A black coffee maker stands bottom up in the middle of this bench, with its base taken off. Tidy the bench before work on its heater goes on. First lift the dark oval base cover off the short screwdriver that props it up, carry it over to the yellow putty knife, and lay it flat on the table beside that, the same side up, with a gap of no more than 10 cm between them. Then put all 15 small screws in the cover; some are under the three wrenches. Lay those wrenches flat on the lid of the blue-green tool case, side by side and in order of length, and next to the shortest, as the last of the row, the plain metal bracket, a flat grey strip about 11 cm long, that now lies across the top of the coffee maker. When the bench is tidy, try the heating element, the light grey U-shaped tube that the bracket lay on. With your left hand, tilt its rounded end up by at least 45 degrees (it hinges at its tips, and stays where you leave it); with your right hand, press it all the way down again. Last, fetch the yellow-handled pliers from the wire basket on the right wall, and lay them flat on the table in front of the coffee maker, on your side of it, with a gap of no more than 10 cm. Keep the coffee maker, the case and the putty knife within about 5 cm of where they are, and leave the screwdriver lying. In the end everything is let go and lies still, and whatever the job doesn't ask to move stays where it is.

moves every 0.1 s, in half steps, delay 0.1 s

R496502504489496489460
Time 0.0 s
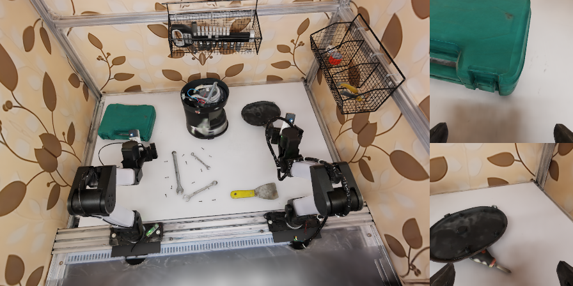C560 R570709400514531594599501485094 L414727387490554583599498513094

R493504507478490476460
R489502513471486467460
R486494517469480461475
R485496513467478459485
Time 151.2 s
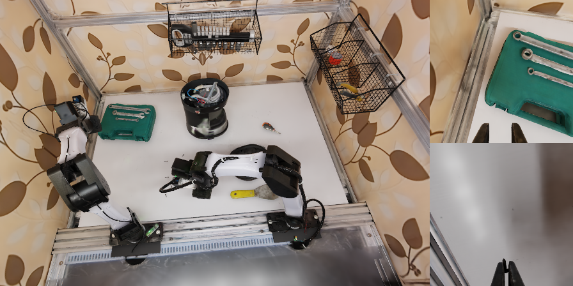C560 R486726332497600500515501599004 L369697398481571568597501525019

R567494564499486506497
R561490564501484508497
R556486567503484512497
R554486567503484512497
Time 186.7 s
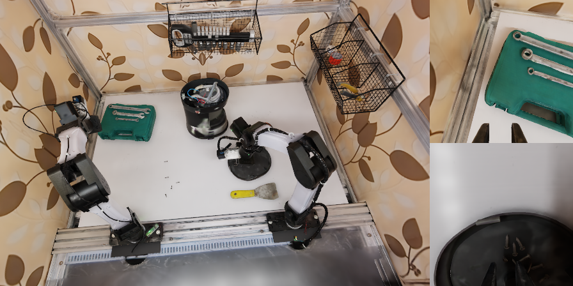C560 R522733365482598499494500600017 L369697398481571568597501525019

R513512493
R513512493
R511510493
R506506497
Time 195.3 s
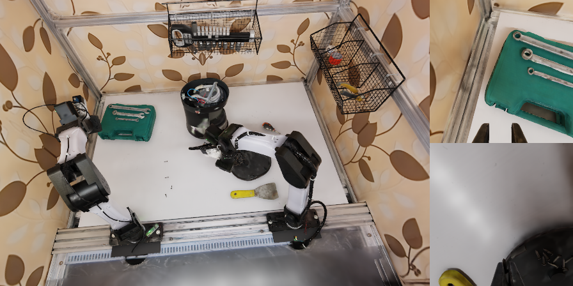C560 R511728359497600501548501588004 L369697398481571568597501525019

R543492512507510509497
R539500511507508509497
R543504510507508507497
R531496511507506507497
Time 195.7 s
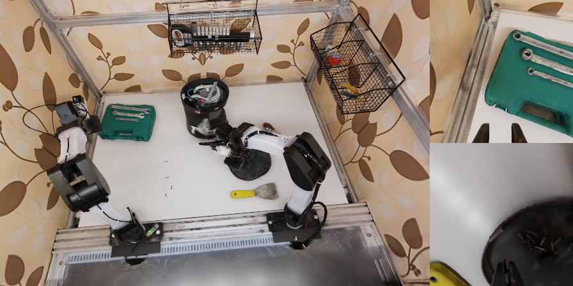C560 R518729361497600501553501585004 L369697398481571568597501525019

R513500507509504509497
R502506504509502509497
R502512502507502507497
R500510502507502507497
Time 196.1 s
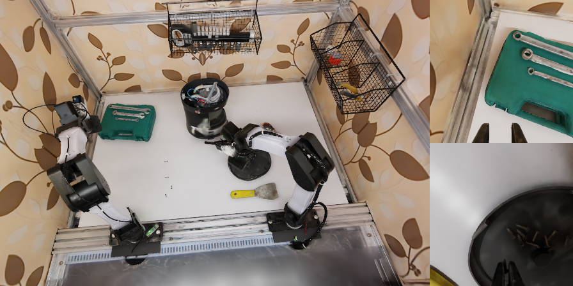C560 R521732362496600502556500583004 L369697398481571568597501525019

R500508504507504507497
R502512502505504507497
R502512502504506504497
R502512502504506504497
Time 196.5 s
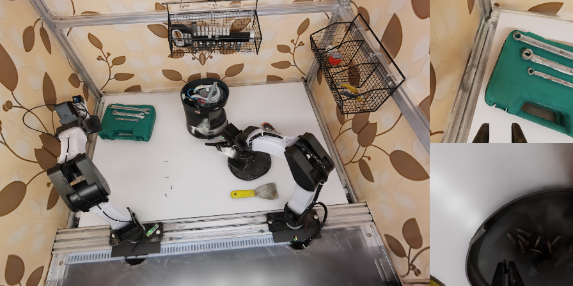C560 R521734362495600504557500582004 L369697398481571568597501525019

R502510502504506504515
R504508498502504502515
R504506498502504502511
R504504498
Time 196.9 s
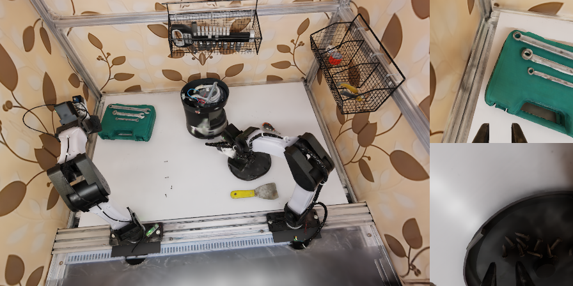C560 R521734362494600505558500582017 L369697398481571568597501525019

R504506498
R506506497
R504502496
hold
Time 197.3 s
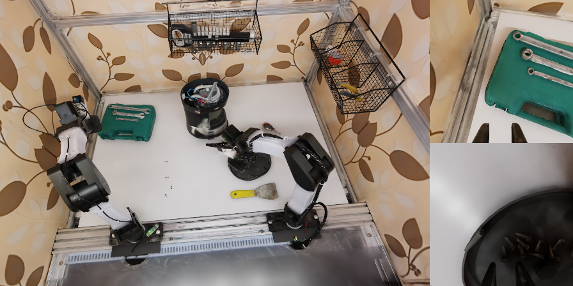C560 R521735362494600504558500581017 L369697398481571568597501525019

R498494502
R498494502
R500494500
R500494500
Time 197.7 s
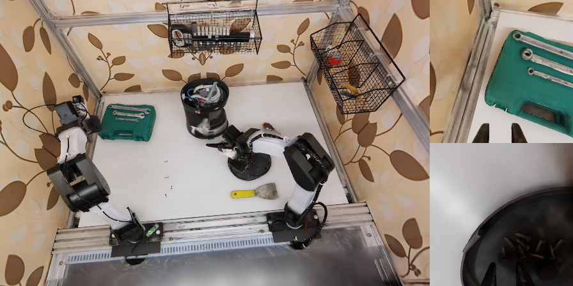C560 R521736362494600505559500581017 L369697398481571568597501525019

R500494500
R500496502
hold
hold
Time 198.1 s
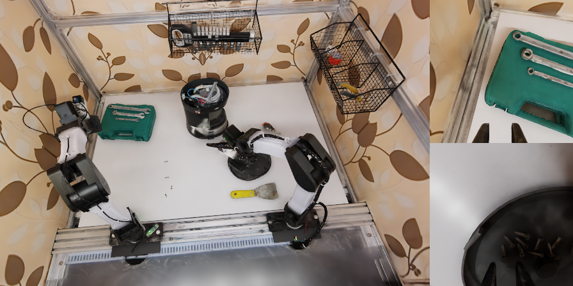C560 R521735362493600505559500581017 L369697398481571568597501525019

hold
R496472500500502500509
R492442497500504500509
R467436491502512500505
R441440487504518502500
R424470473500522500500
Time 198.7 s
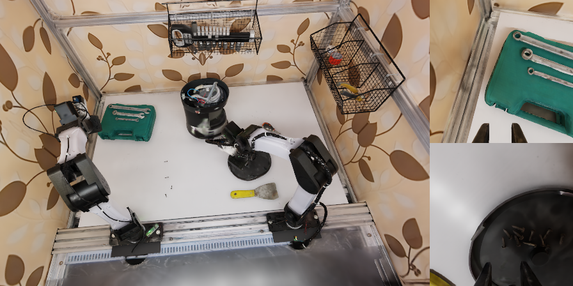C560 R519729363492599507562499579026 L369697398481571568597501525019

R423492467498526498500
R422508471496530496500
R422516473498532496500
R420516477500534496500
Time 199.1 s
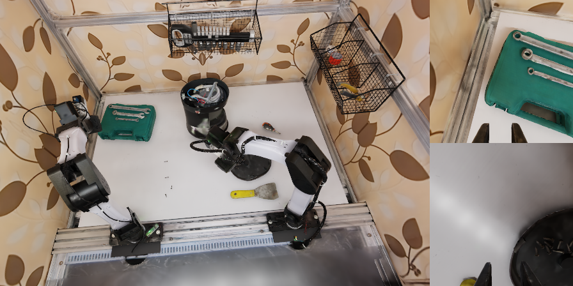C560 R506725358491599509568500573026 L369697398481571568597501525019

R418512479500534498500
R415512480502534498500
R418514479502534498500
R420516477502532498500
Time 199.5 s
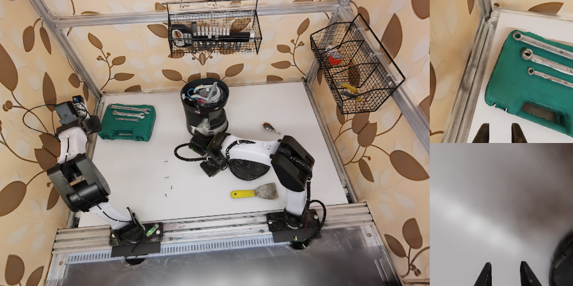C560 R492726354491599511577500563026 L369697398481571568597501525019

R420516477502532496500
R420516479502532496500
R420516477502532496500
R424518475502532496500
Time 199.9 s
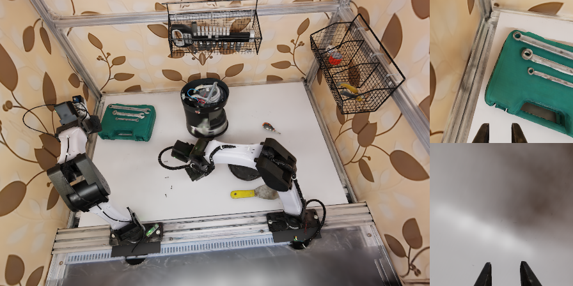C560 R475726350490599514586502551026 L369697398481571568597501525019

R426520475503532494500
R428522476503532494500
R428524476503530494500
R436526474503528492500
